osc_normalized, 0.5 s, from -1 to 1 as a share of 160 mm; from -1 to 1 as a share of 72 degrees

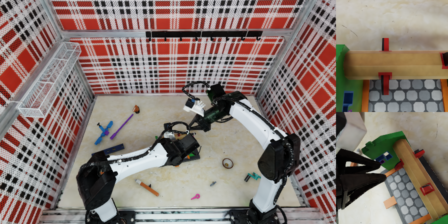R 326 -40 230, -9 74 -67, 90 -23 -37, 0. L 283 55 148, 68 11 -73, 19 -98 3, 20. Camera -121 64 886, 64 -1 -77, -1 -100 0

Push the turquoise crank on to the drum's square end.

[0.000, 0.000, 0.000, 0.000, 0.000, 0.000, 1.00, -0.001, -0.004, -0.001, 0.002, 0.001, 0.001, 0.54]
